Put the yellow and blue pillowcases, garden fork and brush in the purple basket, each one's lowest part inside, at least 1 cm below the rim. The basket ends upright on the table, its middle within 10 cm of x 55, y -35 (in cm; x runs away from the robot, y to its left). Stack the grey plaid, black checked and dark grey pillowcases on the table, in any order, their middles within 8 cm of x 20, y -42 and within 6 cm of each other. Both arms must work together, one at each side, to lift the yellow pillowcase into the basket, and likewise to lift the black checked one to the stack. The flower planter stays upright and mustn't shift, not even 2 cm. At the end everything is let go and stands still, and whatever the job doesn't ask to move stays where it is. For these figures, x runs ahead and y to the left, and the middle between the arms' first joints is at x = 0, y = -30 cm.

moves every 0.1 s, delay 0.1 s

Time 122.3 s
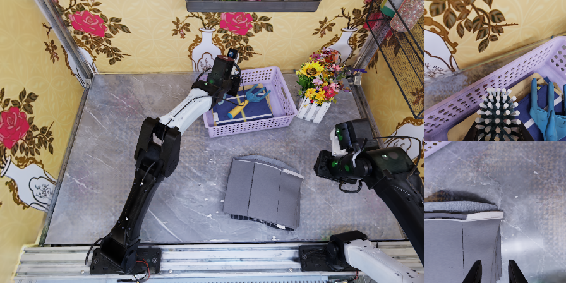C560 R574672327492592537596517477027 L516683425534557575591500458034

L508519497495505502490
L507512497497504501490
L507506499499503500490
L507506500499503500490
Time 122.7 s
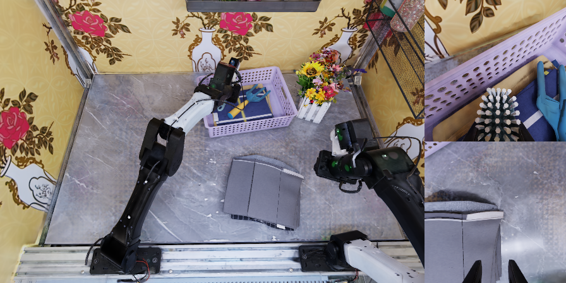C560 R574672327492592537596517477027 L517693424533563570590501457034

L507509500499503500490
L507509499499503500490
L507507499499503500490
L507505499500503500490
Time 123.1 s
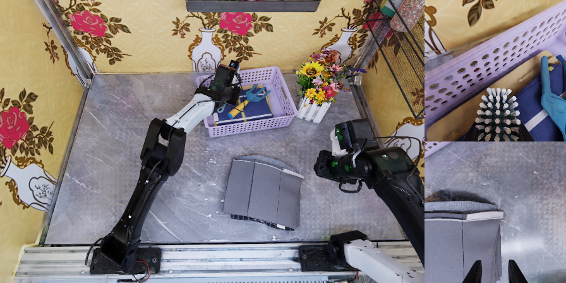C560 R574672327492592537596517477027 L517696424533564569590501457034

L507506500500503499490
L507506500501503499490
L507504500501503499490
L507503500501503499517
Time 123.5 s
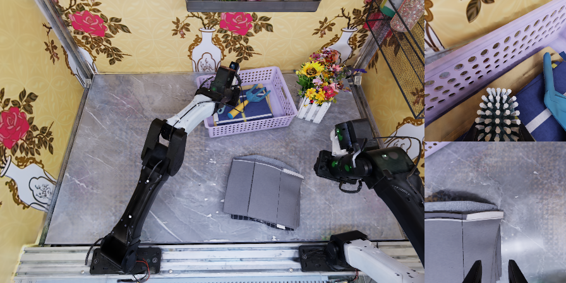C560 R574672327492592537596517477027 L517698425533564569590501457034

L507504499500503499517
L507504498500503500516
L506505498500503500500
L506505498500503500500
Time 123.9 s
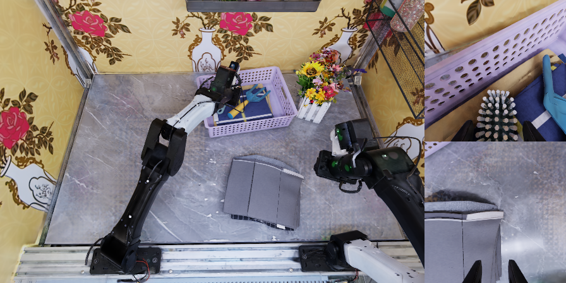C560 R574672327492592537596517477027 L517698425533564570590501457050

L506504498
L505503498
L503501498
L502499500
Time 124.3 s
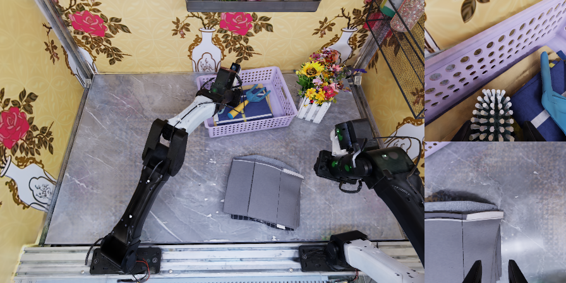C560 R574672327492592537596517477027 L518699424534564569589501455050

L502498500
L502498500
L501498500
L501498500
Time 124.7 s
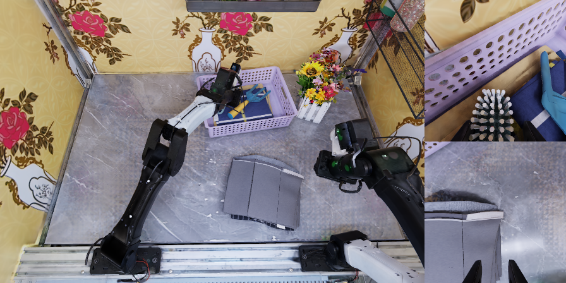C560 R574672327492592537596517477027 L518699424534564569589501455050

L501498500
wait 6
L500490499
L498481498501500499500
L494462494502500498500
L489442490503500498500
L478430480503500498500
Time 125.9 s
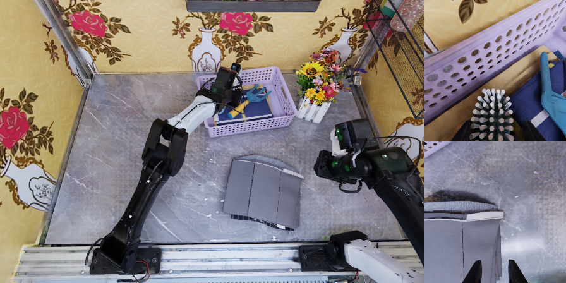C560 R574672327492592537596517477027 L518699423535564568589500454050

L468421475504499498500
L472437481504499498500
L469454484503498499500
L466475485
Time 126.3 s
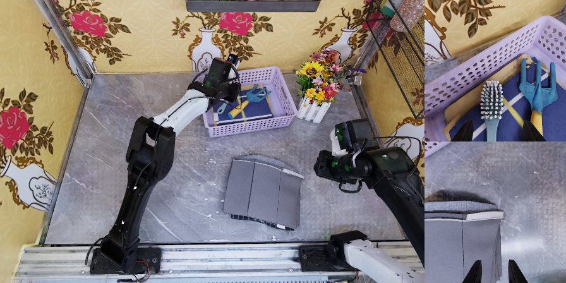C560 R574672327492592537596517477027 L515680416538562569588499452050

L462489481498497502500
L465483485
L472473489503498500500
L476469492504498499500
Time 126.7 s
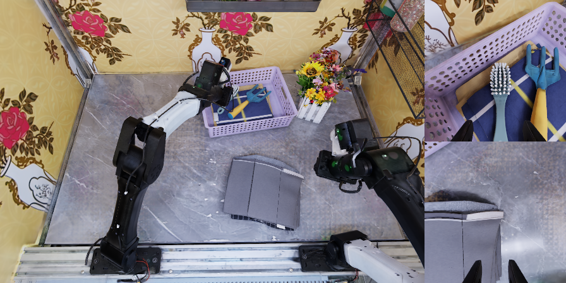C560 R574672327492592537596517477027 L507681410536566566588499453050

L479471493504498499500
L480476494503498499500
L479480495502498500500
L480482495502498500500
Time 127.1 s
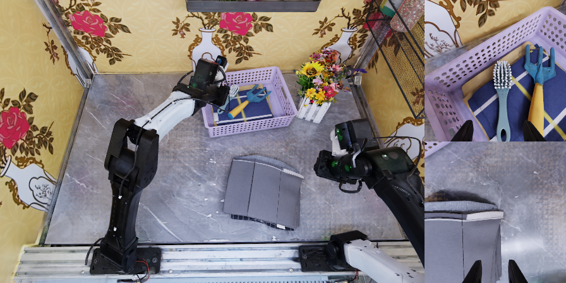C560 R574672327492592537596517477027 L504677407537565566588499452050

L479482494502498500500
L479482493502498500500
L481482495502497500500
L484482498503497500500
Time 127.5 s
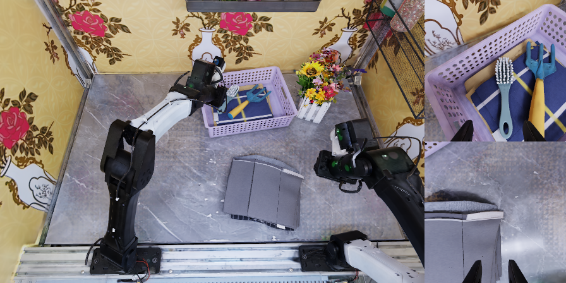C560 R574672327492592537596517477027 L502676406537566566588499452050

L485484498503497500500
L486485499502497500500
L486485499502497500500
L486483499503497500500
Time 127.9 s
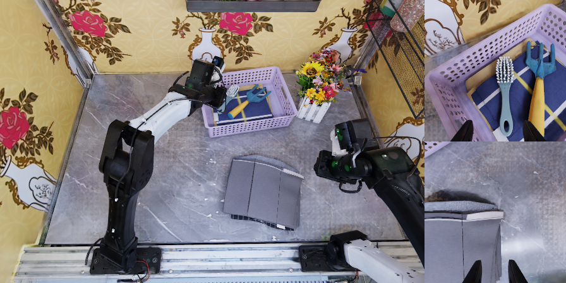C560 R574672327492592537596517477027 L502675405537566566588499452050

L487486499502498500500
L491491500
L496499501
L499505500
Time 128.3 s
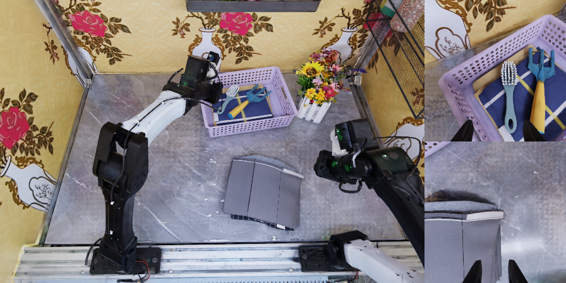C560 R574672327492592537596517477027 L499670405536563569588500453050

L500505499
L500506499
L500505499
L500505499
L500505499
L500505500
L500504500
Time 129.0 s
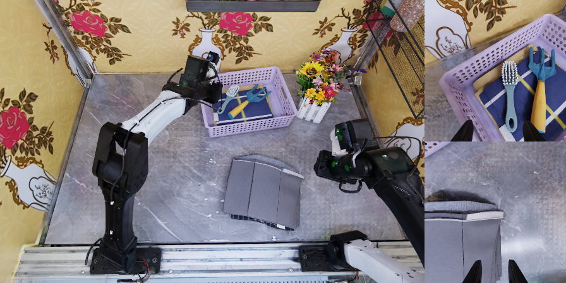C560 R574672327492592537596517477027 L499670405536563568588500453050

L500504500
L500504500
L500504500
L500503500
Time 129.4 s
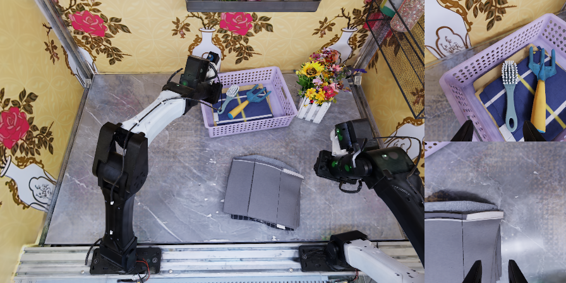C560 R574672327492592537596517477027 L499670405536564568588500453050

L501503500
L501503500
L500503500
L500503500
